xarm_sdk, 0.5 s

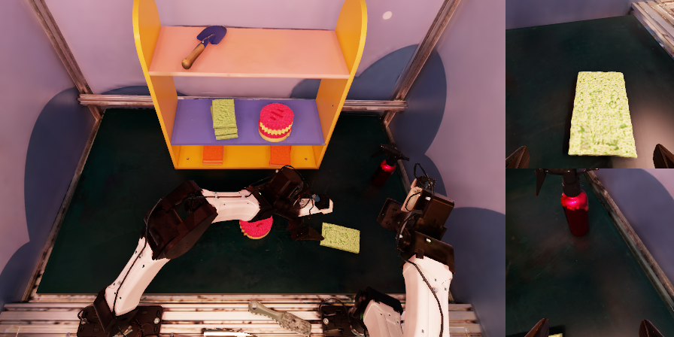R 241 -416 164, 68 -30 -67, -41 -91 -1, 71. L 254 -226 64, -17 -87 -46, -98 20 -2, 94. Camera -104 -4 857, 57 -2 -82, 0 -100 3
right.set_servo_cartesian([241.4, -415.7, 164.0, -179.3, -47.7, -24.8])
right.set_gripper_position(613)
left.set_servo_cartesian([254.0, -226.3, 64.3, -177.7, -62.9, -103.4])
left.set_gripper_position(816)

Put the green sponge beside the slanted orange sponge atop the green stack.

right.set_servo_cartesian([241.6, -415.8, 164.3, -179.4, -47.7, -24.7])
right.set_gripper_position(612)
left.set_servo_cartesian([242.2, -229.3, 54.8, -180.8, -62.5, -102.5])
